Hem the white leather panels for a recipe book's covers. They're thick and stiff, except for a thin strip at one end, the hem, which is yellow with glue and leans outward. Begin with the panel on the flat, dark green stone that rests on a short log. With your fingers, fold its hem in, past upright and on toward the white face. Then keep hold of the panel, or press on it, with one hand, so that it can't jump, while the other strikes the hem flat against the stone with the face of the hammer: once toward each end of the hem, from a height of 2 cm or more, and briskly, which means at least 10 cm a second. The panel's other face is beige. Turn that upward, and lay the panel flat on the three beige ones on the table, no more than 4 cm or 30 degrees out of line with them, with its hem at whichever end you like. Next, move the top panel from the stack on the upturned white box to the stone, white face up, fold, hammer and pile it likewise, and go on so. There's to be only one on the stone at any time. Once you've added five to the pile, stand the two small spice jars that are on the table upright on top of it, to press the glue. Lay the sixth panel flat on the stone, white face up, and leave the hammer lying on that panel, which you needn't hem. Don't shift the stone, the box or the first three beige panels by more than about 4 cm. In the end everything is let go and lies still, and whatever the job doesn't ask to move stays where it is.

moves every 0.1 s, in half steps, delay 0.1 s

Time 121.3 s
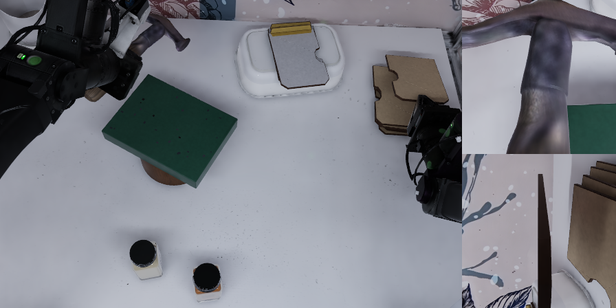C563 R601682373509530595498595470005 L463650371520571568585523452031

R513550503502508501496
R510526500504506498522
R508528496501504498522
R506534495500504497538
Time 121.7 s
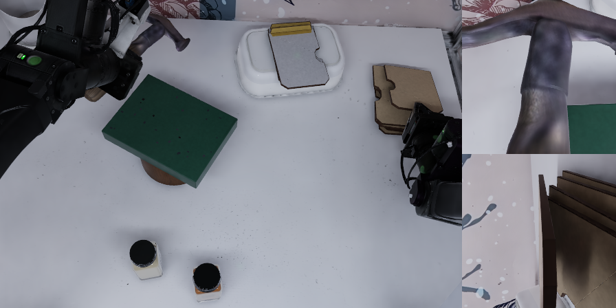C563 R602688374511531594495595469009 L463650371520571568585523452031

R506544492498504499522
R505550491496504499511
R504550488496502499500
R501538466
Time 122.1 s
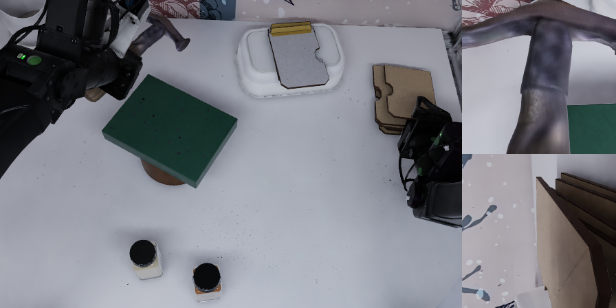C563 R602690375511529595496596471047 L463650371520571568585523452031

R497528442
R476508433
R456474443501496498500
R443444456507494498500
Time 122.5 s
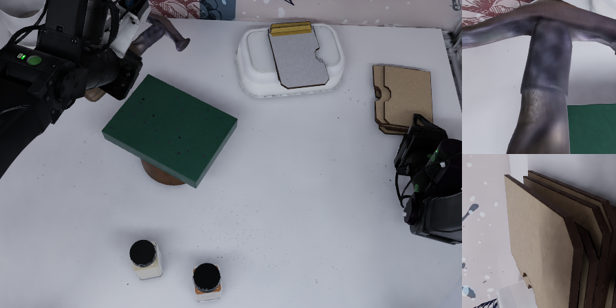C563 R601694367511532594494595468047 L463650371520571568585523452031

R453464469504494498500
R451484462497496500500
R450498456492498501500
R438494447490496500500
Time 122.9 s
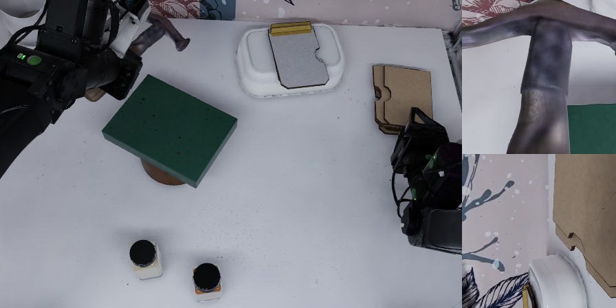C563 R593682363508524597497597476047 L463650371520571568585523452031

R453496459491496498500
R453502466491496498500
R445512470487496500500
R451522472487496500500
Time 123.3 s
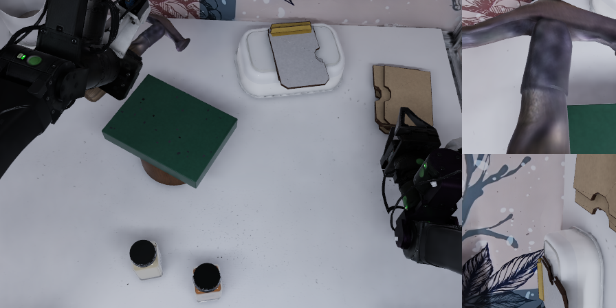C563 R583675358504521598498598479047 L463650371520571568585523452031

R448518485490496500500
R447524500488496499500
R432528516490492497500
R430524532494492498500
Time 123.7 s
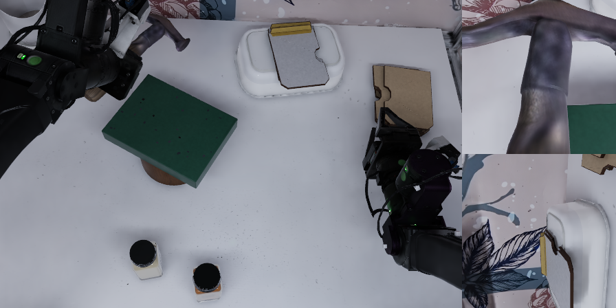C563 R573673357498521598499598479047 L463650371520571568585523452031

R436524547497494498495
R436526549497494498495
R443518547500494497495
R450512542501494498500
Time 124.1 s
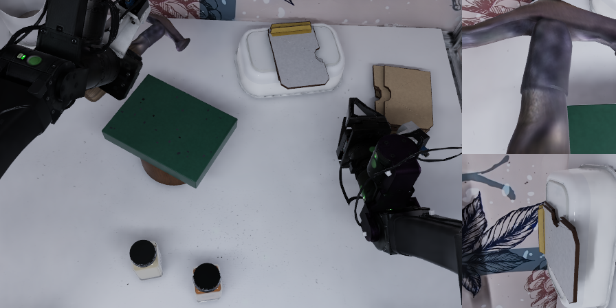C563 R561674364491521597501598479042 L463650371520571568585523452031

R460514535
R474520520500498497500
R477522517
R481524515497498498500
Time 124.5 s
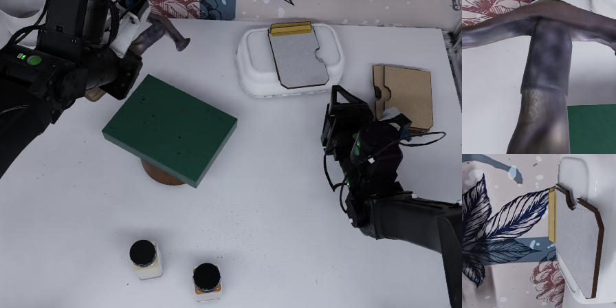C563 R554673369488519598501598481041 L463650371520571568585523452031

R478522518
R479522517
R480526513495498496500
R481528511495498496500
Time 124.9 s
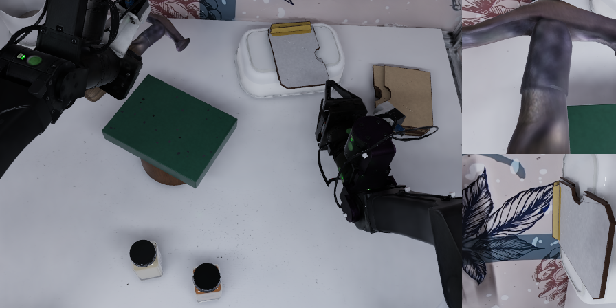C563 R552672372487517598501598483041 L463650371520571568585523452031

R483528512495498496500
R483528512496498495500
R485526509
R491526505
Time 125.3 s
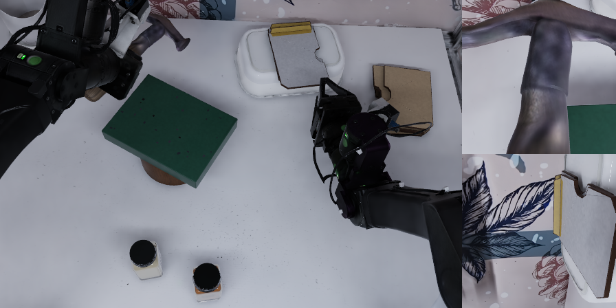C563 R549673374486517597501599483041 L463650371520571568585523452031

R493526502495500496500
R496524502495500496500
R496526502495500496500
R496526502495500496500
R497522500495500496500
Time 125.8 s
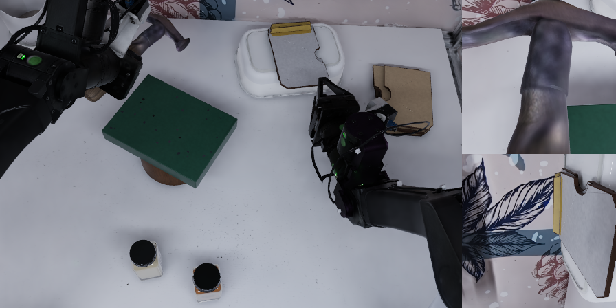C563 R549674374485517597501598483041 L463650371520571568585523452031

R497514500
hold
hold
hold
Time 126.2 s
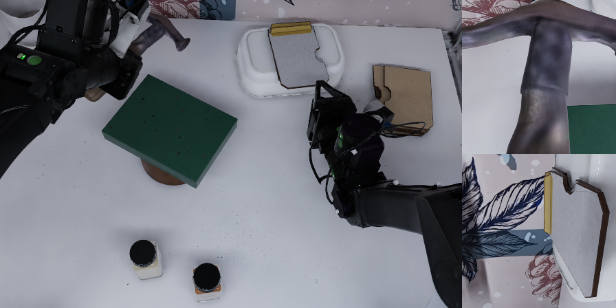C563 R548676374485519597502598481041 L463650371520571568585523452031

hold
hold
R499522512506500499500
R499544524510500500500
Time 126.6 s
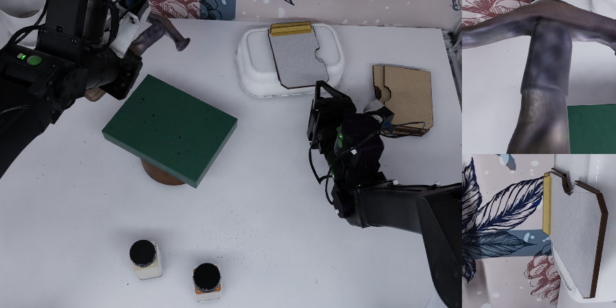C563 R548676374486519597503598481041 L463650371520571568585523452031

R498562532513498503500
R499558534516498502500
R499526544524498506500
R494504556528498506500
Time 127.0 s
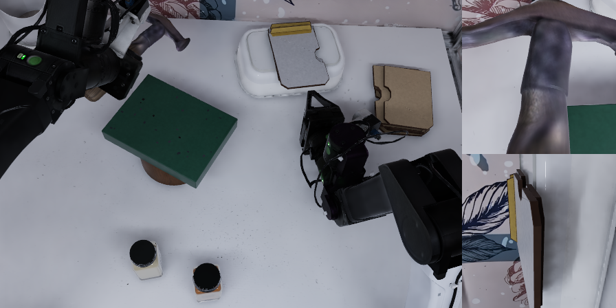C563 R547690379486518597504598482041 L463650371520571568585523452031

R493488558526498505500
R497484556522498504500
R500486536513498503488
R505490519509498502488
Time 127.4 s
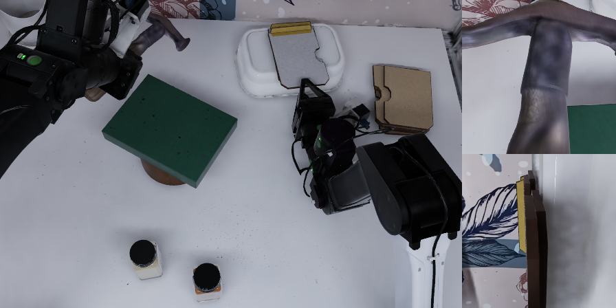C563 R545691388486506599501600494038 L463650371520571568585523452031

R506498505504496501466
R507502501503496500472
R507500501503496500490
R507496501
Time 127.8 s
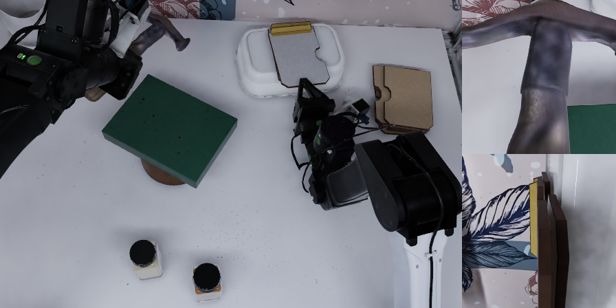C563 R545690390486503599501600497005 L463650371520571568585523452031

R506466499
R506436499
R506426499
R487414480504490501496
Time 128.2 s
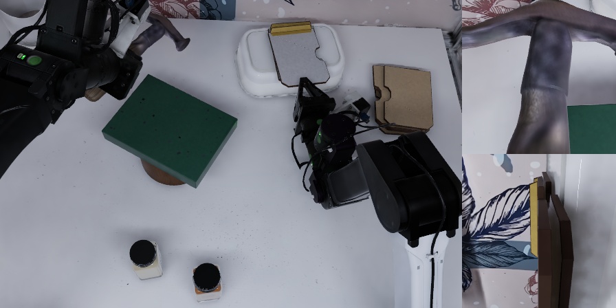C563 R545688390485504599501600496005 L463650371520571568585523452031

R473418459506484502496
R458428443502478501496
R463446453502480501496
R452440451502476501496
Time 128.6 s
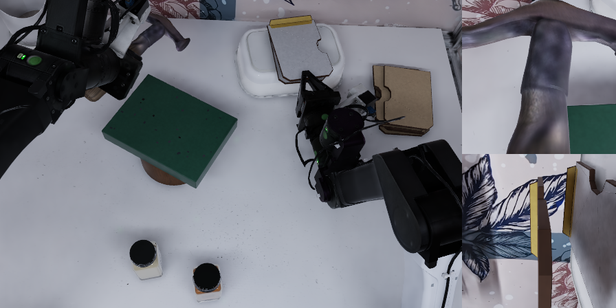C563 R543678386481503598501600497005 L463650371520571568585523452031

R449438445502474501496
R446434433502472501496
R440428431504466501496
R438432429503462502496
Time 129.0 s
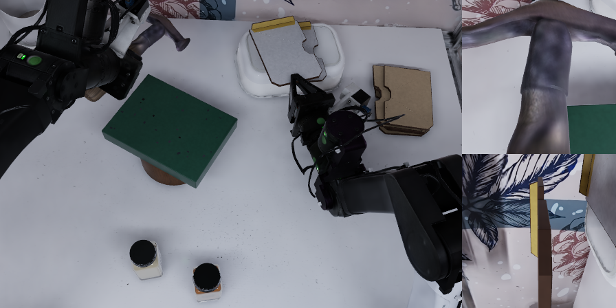C563 R536671378471504596502600496005 L463650371520571568585523452031

R438448427502456501496
R434462421500450500496
R433474420500444500496
R432480417500440500496
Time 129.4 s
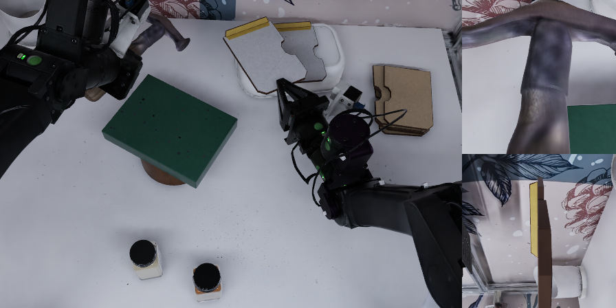C563 R527665369454503589502600497005 L463650371520571568585523452031

R431484416500438500496
R432486412502438501496
R431494409503440502496
R433504407503444502496
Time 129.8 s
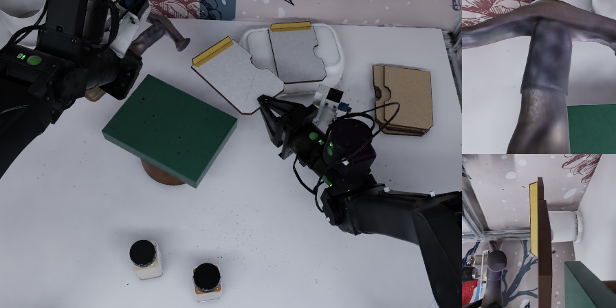C563 R520665361435505576503600495005 L463650371520571568585523452031

R434512411506452502496 L504524498
R439518415508460503496 L508550496
R448532427508468503496 L512570494
R457544434506474502496 L516566492
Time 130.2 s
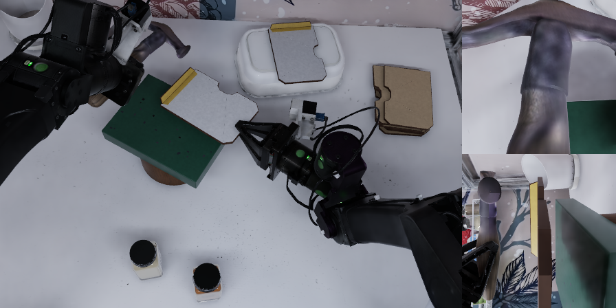C563 R508670349418507558504600494005 L463656370519572566584522451031

R474524455508482503496 L516526502508500496490
R488512470509488505496 L515514507512500494490
R493518477505490504496 L513508510512498494490
R496524479505492504496 L514518505509498495490
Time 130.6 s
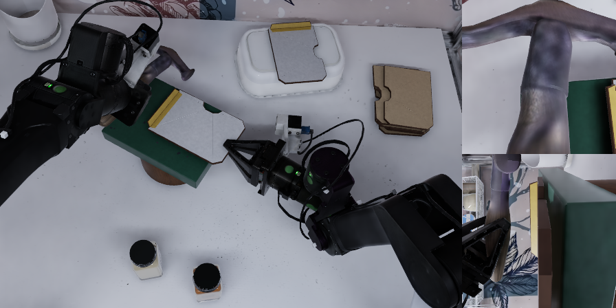C563 R505676344415505553504600496005 L465667368520573565583523450031

R497522478500492503496 L512510501506498495490
R497516478499492502496 L512506504506496495490
R497514478496492499496 L509504505506496495490
R499514479496492499496 L508510503505496496490
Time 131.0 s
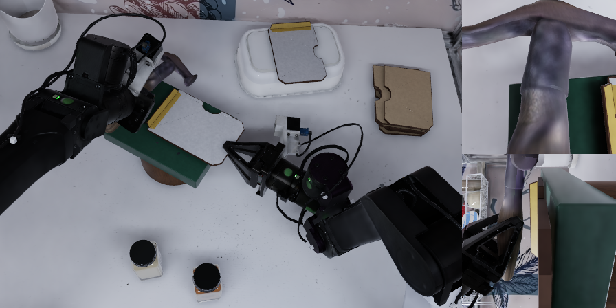C563 R504677344415502553503600500005 L466670368520572566583523450031

R499512479494492498496 L507512501
R497512478496492499496 L507512501
R497512480494492498496 L508512503
R497512485494494498496 L508514503
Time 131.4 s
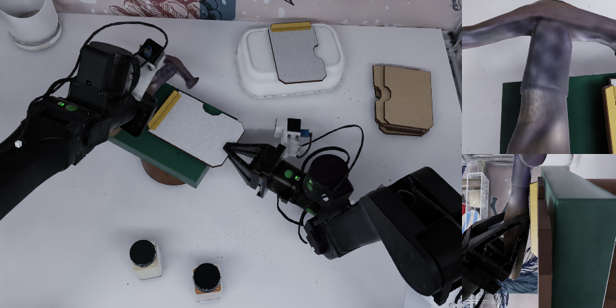C563 R505678343415502552502600500005 L467673368520571567584523450031

R497512488494494498496 L506514502
R496510489494494498496 L504508501
R497510490494496498496 L504502501
R496510492494496498496 L503498502
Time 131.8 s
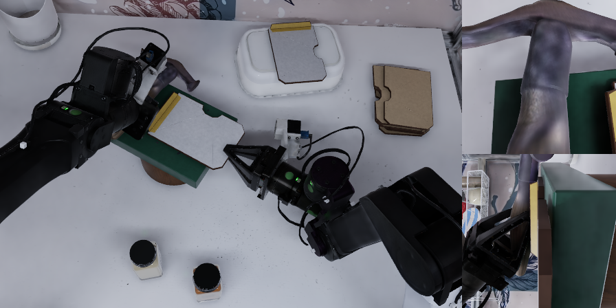C563 R505678343414502552502600500005 L467675368520571568584523450031

R496510492494496498496 L503498502
R496510492494496498496
R498510493496496499496
R496510495
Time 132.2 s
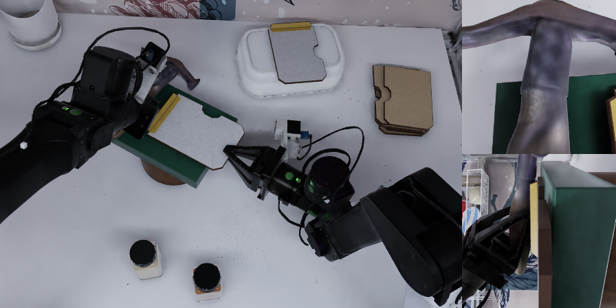C563 R505678342414502551502600500005 L467675368520570568584523451031

R498510496
R498510496
R498510496
R497510498
